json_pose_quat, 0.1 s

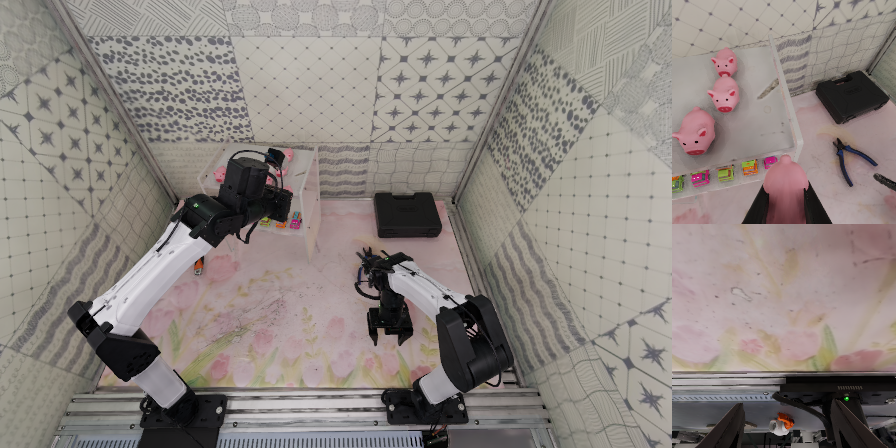R 143 -215 89, -38 0 -92, 0 -100 0, 62. L 398 47 382, 78 -33 -53, -39 -92 0, 22. Camera -119 -69 903, 63 -1 -77, -1 -100 1
{"right": {"position": [0.143, -0.215, 0.089], "rotation": [0.002, 0.981, -0.001, -0.194], "gripper": 0.062}, "left": {"position": [0.398, 0.047, 0.382], "rotation": [0.096, 0.857, -0.176, 0.475], "gripper": 0.022}}

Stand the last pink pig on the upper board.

{"right": {"rotation": [0.002, 0.981, -0.001, -0.195], "gripper": 0.063}, "left": {"position": [0.407, 0.062, 0.374], "rotation": [0.049, 0.871, -0.122, 0.473], "gripper": 0.019}}
